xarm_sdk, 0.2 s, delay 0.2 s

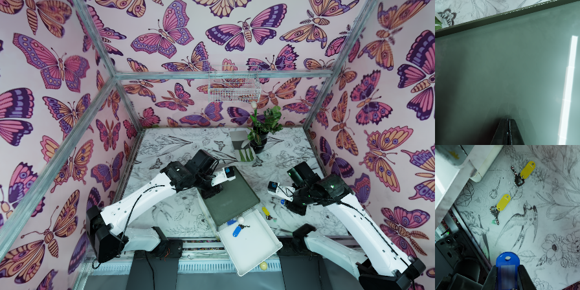R 122 -233 198, 20 15 -97, 90 -42 12, 20. L 177 36 223, 13 -58 -80, -98 -21 -1, 0. Camera -153 47 902, 64 0 -77, -1 -100 -1
right.set_servo_cartesian([121.8, -233.0, 197.7, 173.0, -12.7, 66.4])
right.set_gripper_position(183)
left.set_servo_cartesian([177.2, 36.2, 222.7, -179.3, -36.5, -78.3])
left.set_gripper_position(0)

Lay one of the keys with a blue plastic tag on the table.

right.set_servo_cartesian([185.1, -244.5, 95.2, 175.6, -8.6, 65.7])
right.set_gripper_position(147)
left.set_servo_cartesian([174.6, 41.0, 218.5, -180.0, -34.8, -77.5])
